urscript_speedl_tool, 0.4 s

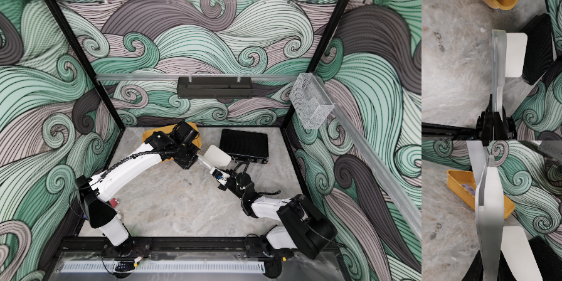R 23 724 425, -66 17 73, 59 -49 64, 14. L -67 635 429, 34 87 36, 60 -49 63, 1. Camera 888, 0 76 64, 100 0 0

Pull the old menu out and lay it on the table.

speedl(in_tool([0.002, -0.005, 0.000, 0.00, 0.00, 0.00]), a=5) # right
rq_move(255) # right
speedl(in_tool([-0.001, 0.004, -0.069, -0.01, 0.00, 0.00]), a=5) # left
rq_move(255) # left
